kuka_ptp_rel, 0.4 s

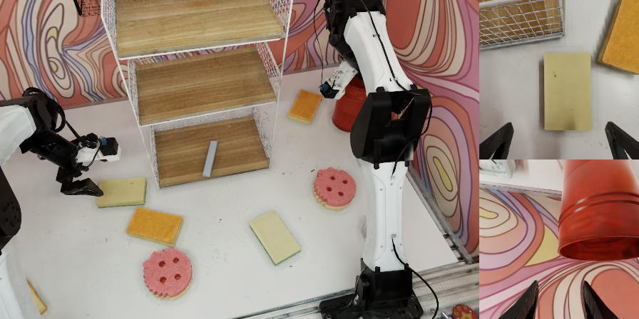R joints -7 135 143 -86 41 -109, 464 -470 214, 7 -67 -74, 99 13 -1, 43. L joints -1 125 102 -68 27 98, 415 216 78, -3 -45 -89, -99 15 -4, 95. Camera -123 -9 789, 58 -12 -81, -22 -98 -1

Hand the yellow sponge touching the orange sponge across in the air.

R: GRIP(42.5)
L: PTP_REL {A1 0.04, A2 0.03, A3 -0.02, A4 -0.09, A5 0.01, A6 0.19}
L: GRIP(95.3)
